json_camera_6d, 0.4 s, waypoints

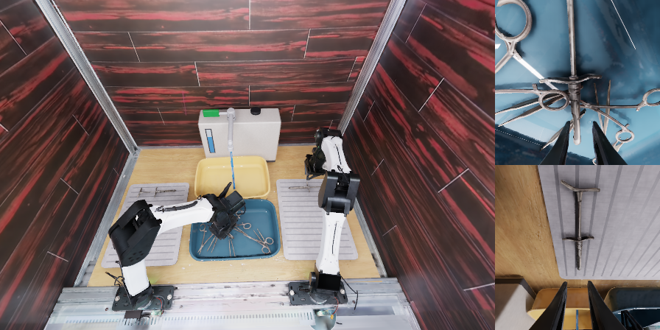R 278 49 981, -16 63 76, 1 77 -64, 27. L -84 273 884, 9 57 82, 64 -66 39, 28. Camera 894, 0 -63 -77
{"right": {"position": [0.278, 0.049, 0.981], "rotation": [0.987, 0.096, 0.131, 0.009, 0.770, -0.638], "gripper": 0.027}, "left": {"position": [-0.084, 0.273, 0.884], "rotation": [-0.761, -0.492, 0.424, 0.643, -0.662, 0.385], "gripper": 0.028}}

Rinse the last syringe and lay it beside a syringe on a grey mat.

{"right": {"position": [0.278, 0.035, 0.966], "rotation": [0.988, 0.087, 0.130, 0.010, 0.795, -0.606], "gripper": 0.027}, "left": {"position": [-0.089, 0.282, 0.892], "rotation": [-0.766, -0.489, 0.417, 0.638, -0.660, 0.398], "gripper": 0.032}}
